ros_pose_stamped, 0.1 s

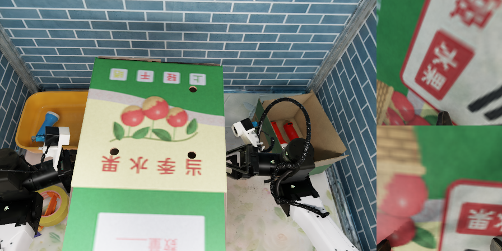R 278 -98 326, 4 100 1, 25 0 -97, 93. L 286 182 345, 37 -93 -3, -87 -36 33, 0. Camera -5 5 963, 52 -5 -85, -2 -100 4
right_pose: {position: {x: 0.2782, y: -0.0976, z: 0.3256}, orientation: {x: -0.701, y: -0.073, z: -0.102, w: 0.702}}
right_gripper: {position: 0.0931}
left_pose: {position: {x: 0.2859, y: 0.1817, z: 0.3451}, orientation: {x: 0.652, y: -0.297, z: 0.503, w: 0.483}}
left_gripper: {position: 0.0000}

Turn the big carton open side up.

right_pose: {position: {x: 0.2713, y: -0.0903, z: 0.2967}, orientation: {x: -0.707, y: 0.014, z: -0.010, w: 0.707}}
right_gripper: {position: 0.0935}
left_pose: {position: {x: 0.2702, y: 0.1551, z: 0.3222}, orientation: {x: 0.656, y: -0.280, z: 0.403, w: 0.574}}
